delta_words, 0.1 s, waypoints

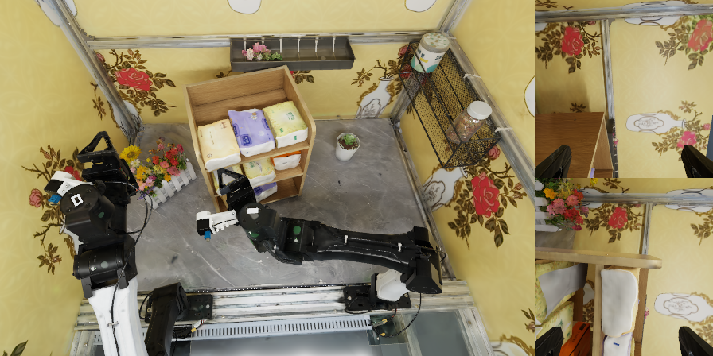R -97 614 342, -55 15 82, -11 -99 11, 89. L -329 496 356, -24 2 97, 4 -100 3, 89. Camera 977, 0 86 51, 100 0 0

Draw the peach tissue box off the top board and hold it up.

R left 3 up 2 away 8 cw 3 tipleft 1 L left 1 up 6 near 3 tipaway 1 ccw 1 tipright 3
